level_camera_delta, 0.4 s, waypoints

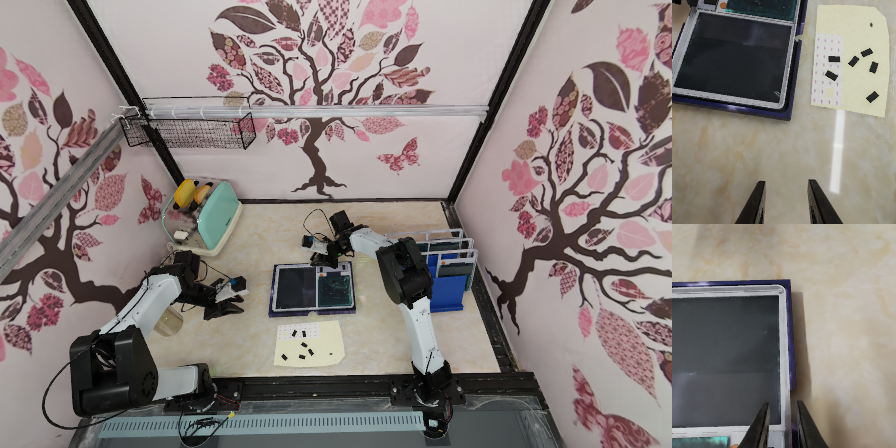R -88 840 525, -73 68 -2, -3 0 100, 19. L -298 783 339, 59 80 11, 19 -1 -98, 29. Camera 892, -1 77 64, 100 1 0

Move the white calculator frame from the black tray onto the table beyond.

R496493501499497506499 L500500500500500500499
